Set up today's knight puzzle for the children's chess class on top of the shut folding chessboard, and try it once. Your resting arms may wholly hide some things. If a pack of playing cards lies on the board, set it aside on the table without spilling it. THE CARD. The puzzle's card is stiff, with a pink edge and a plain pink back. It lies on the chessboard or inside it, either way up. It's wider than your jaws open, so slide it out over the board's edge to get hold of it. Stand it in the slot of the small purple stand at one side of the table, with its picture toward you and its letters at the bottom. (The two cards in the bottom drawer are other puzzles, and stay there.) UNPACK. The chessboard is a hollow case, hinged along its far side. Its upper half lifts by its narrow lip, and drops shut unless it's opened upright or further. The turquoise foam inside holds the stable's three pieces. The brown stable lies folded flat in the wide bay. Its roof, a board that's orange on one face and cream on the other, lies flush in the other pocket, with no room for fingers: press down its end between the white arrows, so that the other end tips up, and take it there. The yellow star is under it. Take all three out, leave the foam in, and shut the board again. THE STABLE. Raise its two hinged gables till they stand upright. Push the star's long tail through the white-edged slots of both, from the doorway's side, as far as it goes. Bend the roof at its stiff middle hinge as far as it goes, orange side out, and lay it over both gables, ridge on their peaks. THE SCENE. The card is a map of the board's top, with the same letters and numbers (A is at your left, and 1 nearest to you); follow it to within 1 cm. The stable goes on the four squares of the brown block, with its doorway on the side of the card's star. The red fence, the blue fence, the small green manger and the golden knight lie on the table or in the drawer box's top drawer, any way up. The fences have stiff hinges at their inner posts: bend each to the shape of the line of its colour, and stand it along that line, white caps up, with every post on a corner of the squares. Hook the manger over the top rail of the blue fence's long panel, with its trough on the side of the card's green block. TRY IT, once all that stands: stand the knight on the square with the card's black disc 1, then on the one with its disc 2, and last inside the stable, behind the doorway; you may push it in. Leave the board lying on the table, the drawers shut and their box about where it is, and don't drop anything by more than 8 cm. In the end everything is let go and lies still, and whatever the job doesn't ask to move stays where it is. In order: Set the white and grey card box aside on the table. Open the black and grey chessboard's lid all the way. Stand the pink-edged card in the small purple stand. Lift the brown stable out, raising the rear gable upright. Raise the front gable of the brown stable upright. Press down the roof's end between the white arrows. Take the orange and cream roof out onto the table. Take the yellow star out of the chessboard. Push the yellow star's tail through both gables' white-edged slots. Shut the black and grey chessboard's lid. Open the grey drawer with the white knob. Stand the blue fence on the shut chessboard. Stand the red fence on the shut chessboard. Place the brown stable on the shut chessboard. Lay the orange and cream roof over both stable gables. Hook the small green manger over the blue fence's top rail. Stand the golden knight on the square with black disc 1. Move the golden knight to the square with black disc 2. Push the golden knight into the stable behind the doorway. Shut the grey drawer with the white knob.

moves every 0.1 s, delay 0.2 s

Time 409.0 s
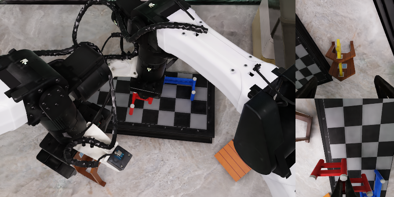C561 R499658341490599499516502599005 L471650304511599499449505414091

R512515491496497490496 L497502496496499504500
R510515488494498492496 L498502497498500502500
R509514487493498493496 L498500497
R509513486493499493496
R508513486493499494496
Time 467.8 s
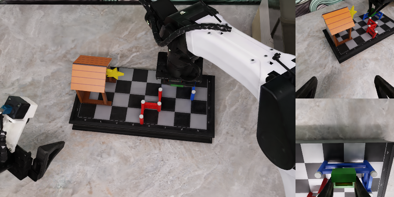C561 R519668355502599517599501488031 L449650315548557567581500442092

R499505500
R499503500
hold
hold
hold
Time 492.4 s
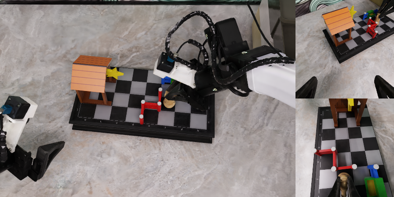C561 R512663344431571513519500598011 L449650315548557567581500442092

R499504501
R500503501
R500503500
R500503500
R500502500
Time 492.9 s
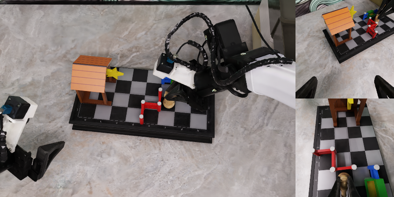C561 R512663344431571513519500598011 L449650315548557567581500442092

hold
hold
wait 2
R500500500500500500516
R500500500500500500516
R500500500500500500514
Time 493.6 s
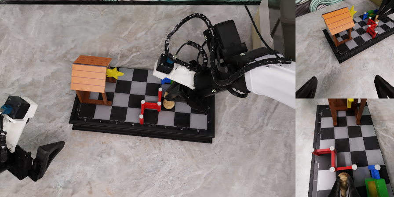C561 R512664344431571513519500598012 L449650315548557567581500442092

hold
hold
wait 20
R500500500500500500474
R500500500500500500474
R500500500500500500490
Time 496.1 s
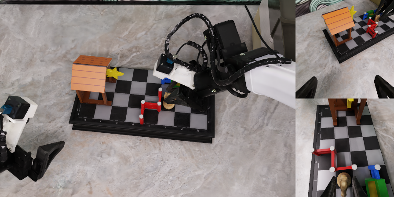C561 R512664344431571513519500598011 L449650315548557567581500442092

R500500500500500500490
R500500500500500500490
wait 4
R501496500
R502492499
R503484499
R505477498
R505469498
R504460500
R500453501503500502490
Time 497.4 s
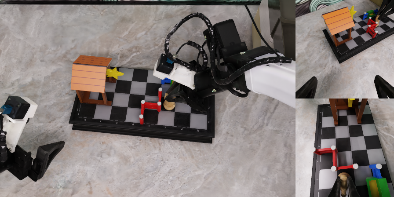C561 R513664343432572511519503598011 L449650315548557567581500442092

R498450501504499502490
R489457497503500502490
R482464493
R473472489
R468474489
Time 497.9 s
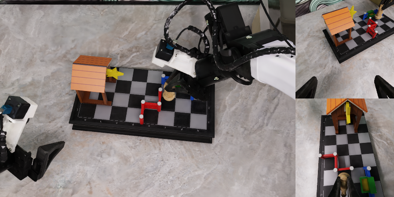C561 R510653343431571511518501598011 L449650315548557567581500442092

R468476493502502501490
R468478496503502502490
R469482499503503502490
R468487500503503503490
R471493502503503502490
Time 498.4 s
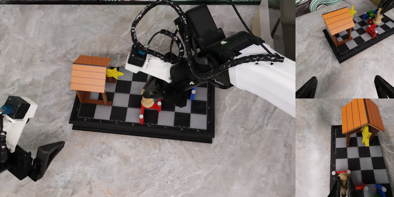C561 R497650337431572509515503599011 L449650315548557567581500442092

R475499504503503502490
R484501507503503502490
R491500509504503503490
R496499509503503503490
R498500507503502502490
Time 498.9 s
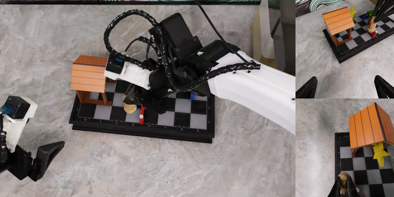C561 R488652336431572510516502599011 L449650315548557567581500442092

R499500505
R499499504
R499499503
R500499503
R500500502
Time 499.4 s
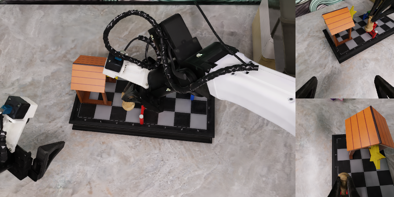C561 R488652337431571512517501598011 L449650315548557567581500442092

hold
hold
hold
hold
hold
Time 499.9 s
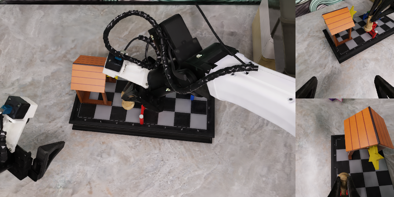C561 R488652337430571513518500598011 L449650315548557567581500442092

R501505500
R501511500
R502516500
R501517502
R502516503
R502513504
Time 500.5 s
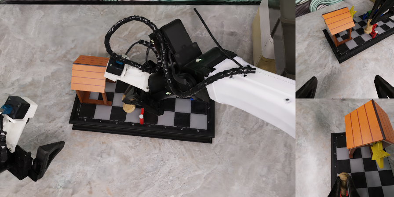C561 R488656337431571512518501598011 L449650315548557567581500442092

R503511503
R503509503
R503507504
R503506504
R502505503
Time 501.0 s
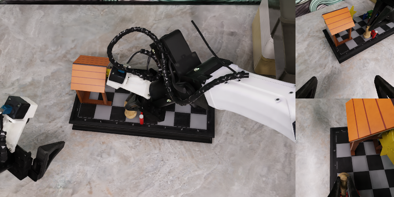C561 R489662336431571512518501598011 L449650315548557567581500442092

R502505502
R501504502
R501504502
R501502502
R501501501
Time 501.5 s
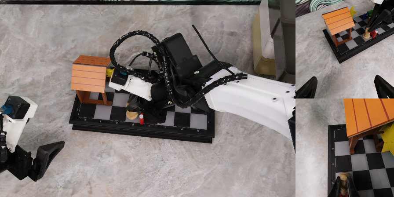C561 R489664337431571513519501598011 L449650315548557567581500442092

hold
hold
hold
hold
hold
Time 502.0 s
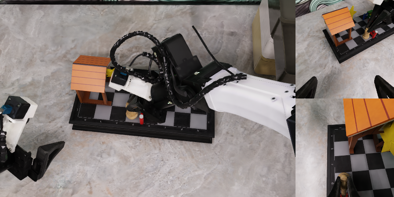C561 R489664337431571513519500598011 L449650315548557567581500442092

hold
hold
hold
hold
hold
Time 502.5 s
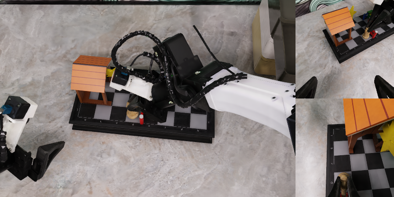C561 R490664337430571513518500598011 L449650315548557567581500442092

hold
R500501500499501500515
R500501500500501500515
R500500500500501500513
hold
hold
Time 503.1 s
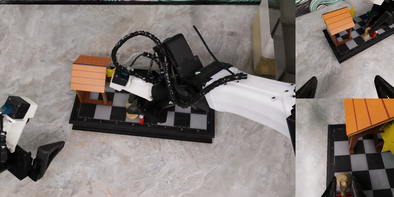C561 R490664337430571512518500598024 L449650315548557567581500442092

hold
hold
hold
hold
hold
hold
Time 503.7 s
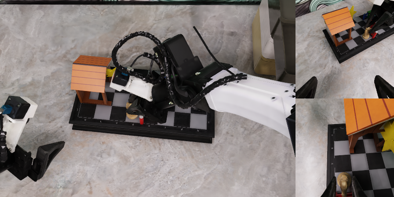C561 R490664337430571512518501598024 L449650315548557567581500442092

hold
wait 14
R500499500500500500476
R500499500500500500476
R500499500500500500490
R500499500500500500490
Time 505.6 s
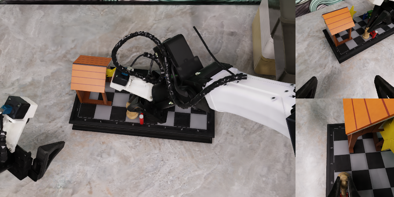C561 R490664337431571513519500598011 L449650315548557567581500442092

R500499500500500500490
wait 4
R498496500
R496492499
R493488501500503500490
R490484503500507501490
R489482506500511501490
R490482508500515501490
R494484515501520502490
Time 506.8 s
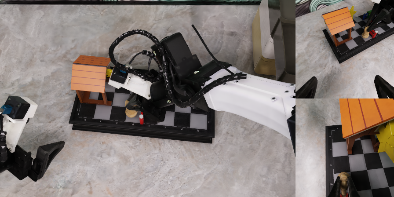C561 R488663338432571516523501597011 L449650315548557567581500442092

R498486519502524502490
R500488522502527502490
R502491522502528502490
R505496522501528502490
R507498523501529502490
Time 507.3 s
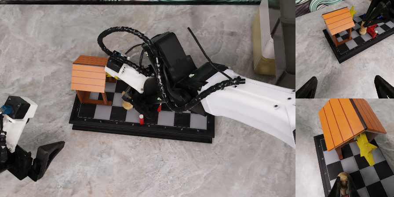C561 R488659343438572533548500588011 L449650315548557567581500442092

R509499524501529502490
R509501524501528501490
R508503524501528501490
R507504525501528501490
R503507523501522501490
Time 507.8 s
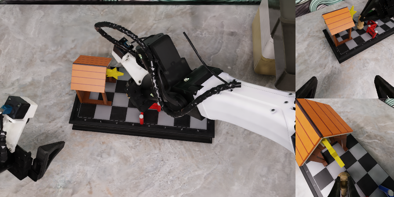C561 R491658350452571551573501568011 L449650315548557567581500442092

R502512519501516501490
R501515513500510500490
R498514510501507500490
R496512509501505500490
R496510508502503501490
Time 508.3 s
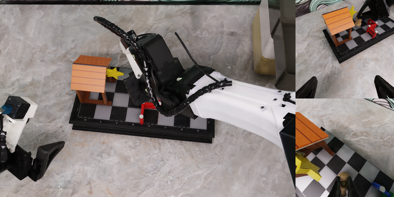C561 R493661355462572559585501553011 L449650315548557567581500442092

R495509506
R495509505
R496510504
R497511503
R498513502
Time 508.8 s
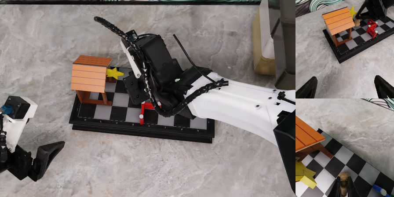C561 R493661356462570561585502552011 L449650315548557567581500442092

R498513502
R498513502
R499511501
R499506500
hold
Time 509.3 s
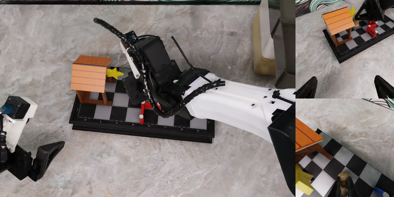C561 R492664357463570561586501551011 L449650315548557567581500442092

hold
hold
R501502499
R501502499
R501502499
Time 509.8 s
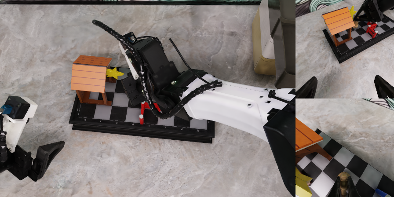C561 R492664357463570561586501551011 L449650315548557567581500442092

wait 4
R500500499500500499514
R500500499500500499514
R500500499500500499512
R500500499
R501500500
hold
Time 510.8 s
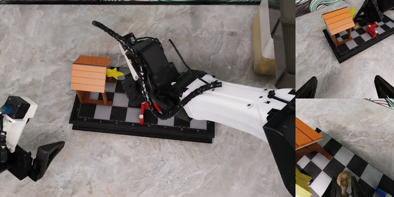C561 R492664357463570561586500551023 L449650315548557567581500442092

hold
hold
hold
hold
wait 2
R502494497
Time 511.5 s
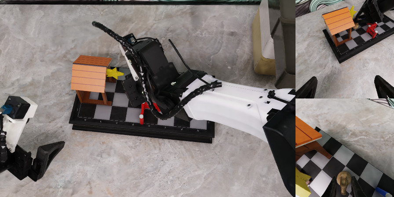C561 R492664356464571561586500551023 L449650315548557567581500442092

R504490493
R507485489
R509479486
R509473488501499502500
R508471492501498502500
R507477495499492500500
R506484496497487498500
